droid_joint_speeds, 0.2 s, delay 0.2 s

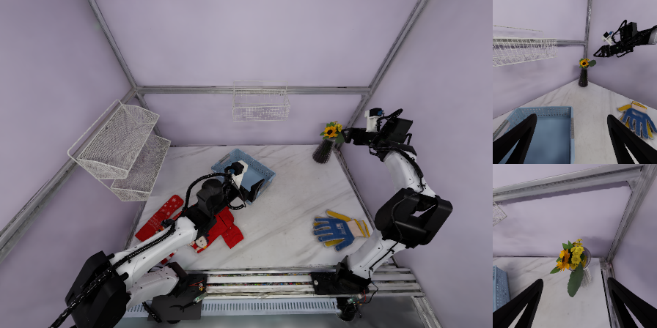R joints -24 107 99 -19 -30 -6, 537 -436 300, 91 16 -39, 12 -98 -13, 90. L joints -39 70 41 27 6 1, 310 30 290, 71 -71 -4, -71 -71 0, 91. Camera -55 56 795, 63 -1 -77, -1 -100 1

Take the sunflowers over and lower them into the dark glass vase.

[0.00, 0.00, 0.01, -0.01, 0.00, 0.00, 0.01, 0.00, 0.00, 0.00, 0.00, 0.00, 0.00, 0.00]
